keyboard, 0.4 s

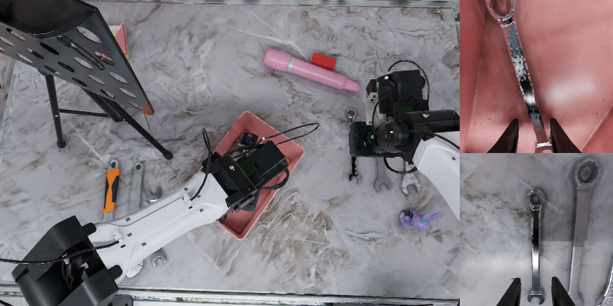R 277 697 209, 1 97 23, 100 0 -3, 31. L 3 737 113, 2 99 14, 95 2 -30, 35. Camera 755, -1 97 26, 100 1 0

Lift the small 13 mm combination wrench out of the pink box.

R> a1 r1
